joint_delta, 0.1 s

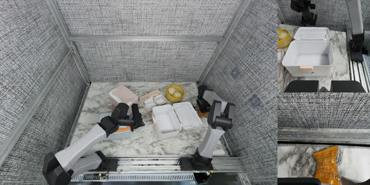R joints -14 117 87 -49 33 71, 386 -461 49, 2 -57 -82, -100 -4 0, 73. L joints -41 62 51 -21 35 19, 180 37 218, 15 -89 -43, -98 -17 2, 0. Camera -121 66 900, 63 -1 -77, -1 -100 0

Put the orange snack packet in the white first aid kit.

R492503493513497482501
